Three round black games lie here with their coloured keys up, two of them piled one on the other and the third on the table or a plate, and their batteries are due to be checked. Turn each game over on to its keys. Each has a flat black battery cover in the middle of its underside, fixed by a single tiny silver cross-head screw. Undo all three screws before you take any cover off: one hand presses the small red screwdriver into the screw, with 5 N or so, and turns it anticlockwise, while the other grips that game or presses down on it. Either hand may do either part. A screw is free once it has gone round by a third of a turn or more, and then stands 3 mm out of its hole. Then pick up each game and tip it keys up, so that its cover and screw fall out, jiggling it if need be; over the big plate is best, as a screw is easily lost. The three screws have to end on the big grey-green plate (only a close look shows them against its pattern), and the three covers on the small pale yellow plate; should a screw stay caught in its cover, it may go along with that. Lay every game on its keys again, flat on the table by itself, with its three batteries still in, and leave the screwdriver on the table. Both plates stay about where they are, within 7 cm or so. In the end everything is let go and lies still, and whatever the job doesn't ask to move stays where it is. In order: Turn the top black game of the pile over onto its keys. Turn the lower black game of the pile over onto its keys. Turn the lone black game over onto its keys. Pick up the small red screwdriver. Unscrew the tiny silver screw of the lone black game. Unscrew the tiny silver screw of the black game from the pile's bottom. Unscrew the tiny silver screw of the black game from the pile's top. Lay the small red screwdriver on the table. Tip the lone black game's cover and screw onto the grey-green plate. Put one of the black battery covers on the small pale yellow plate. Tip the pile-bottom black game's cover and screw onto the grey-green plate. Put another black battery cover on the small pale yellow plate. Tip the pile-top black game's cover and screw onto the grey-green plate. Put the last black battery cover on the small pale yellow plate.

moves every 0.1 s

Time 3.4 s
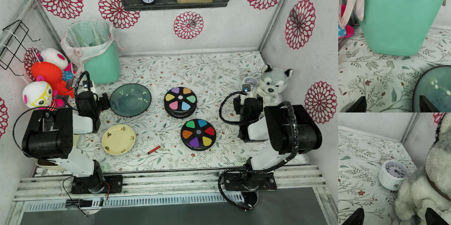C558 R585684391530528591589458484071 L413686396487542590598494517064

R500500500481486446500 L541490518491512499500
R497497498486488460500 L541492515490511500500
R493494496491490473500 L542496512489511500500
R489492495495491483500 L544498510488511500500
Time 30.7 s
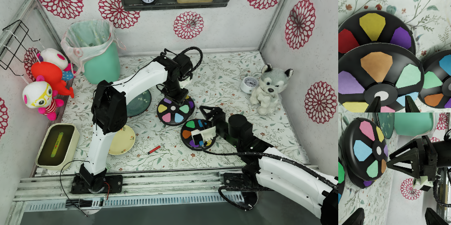C558 R529674355443530576480405522071 L505681380518598506579489439029

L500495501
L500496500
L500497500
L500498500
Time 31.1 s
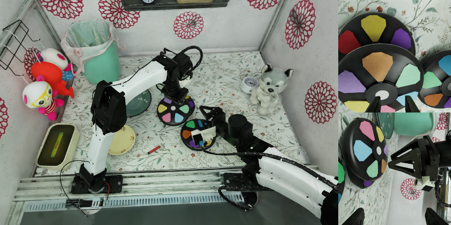C558 R529674355443530576480405522071 L505680381519598507579490439029

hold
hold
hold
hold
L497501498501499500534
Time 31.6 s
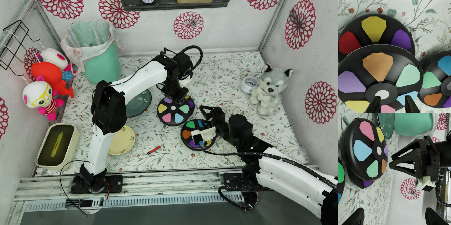C558 R529674355443530576480405522071 L506680381519598508579490439037

L495500497503499500534
L491501495507498500518
L489502495509497500500
L492503498508497500500
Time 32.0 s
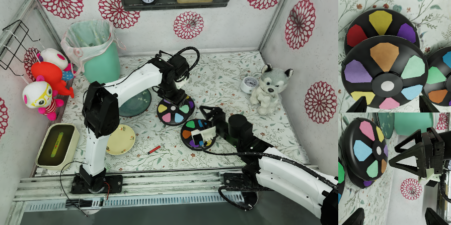C558 R529674355443530576480405522071 L501678379518597514580494440063

L496503501508496499500
L498505501508496499500
L495508498507496499500
L497506499506497499500
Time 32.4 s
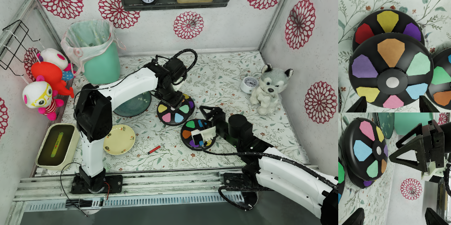C558 R529674355443530576480405522071 L499678378518596521581498441063

L498504501506497499500
L498504501506497499500
L498506499504497500500
L500506499502498500500
